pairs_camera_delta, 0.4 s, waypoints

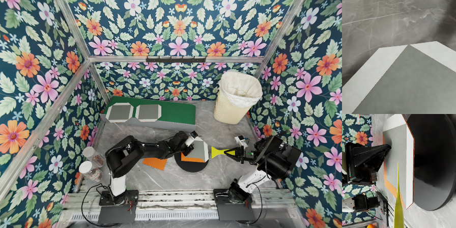R 315 222 814, -89 -1 45, 35 62 70, 7. L 131 192 892, 68 6 73, 52 66 -54, 0. Camera 898, 1 -64 -77

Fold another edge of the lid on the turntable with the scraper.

R: position x=-1 y=-1 z=-2 rotation rx=-0.6 ry=-0.5 rz=+0.3 grip=-7 | L: position x=+1 y=+5 z=+8 rotation rx=-0.2 ry=-1.0 rz=-0.2
